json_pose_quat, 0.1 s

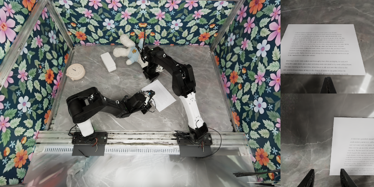R 386 -48 50, -7 8 -99, -80 -60 1, 41. L 219 -52 46, 49 -65 -58, -81 -59 -2, 0. Camera -174 14 906, 47 0 -88, 1 -100 0
{"right": {"position": [0.386, -0.048, 0.050], "rotation": [0.018, -0.893, 0.448, 0.049], "gripper": 0.041}, "left": {"position": [0.219, -0.052, 0.046], "rotation": [0.201, 0.791, -0.404, 0.413], "gripper": 0.000}}

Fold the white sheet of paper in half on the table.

{"right": {"position": [0.379, -0.055, 0.046], "rotation": [-0.003, -0.886, 0.459, 0.066], "gripper": 0.040}, "left": {"position": [0.221, -0.063, 0.055], "rotation": [0.214, 0.780, -0.408, 0.425]}}
